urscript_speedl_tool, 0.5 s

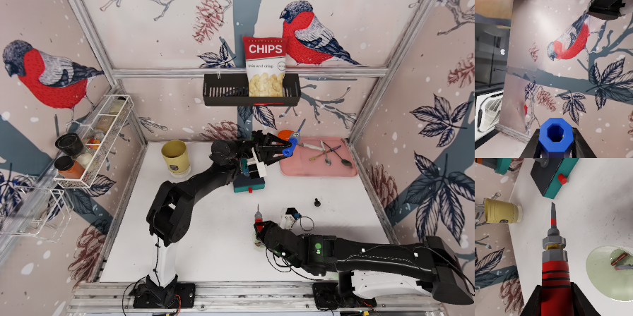R 73 721 302, -47 59 66, 57 77 -27, 26. L 144 466 431, 91 -31 -29, 26 95 -19, 26. Camera 885, 0 76 65, 100 0 0

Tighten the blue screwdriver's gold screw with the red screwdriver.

speedl(in_tool([0.088, 0.061, 0.028, -0.38, 0.27, -0.03]), a=5) # right
rq_move(255) # right
speedl(in_tool([0.000, 0.000, 0.000, 0.00, 0.00, 0.00]), a=5) # left
rq_move(255) # left
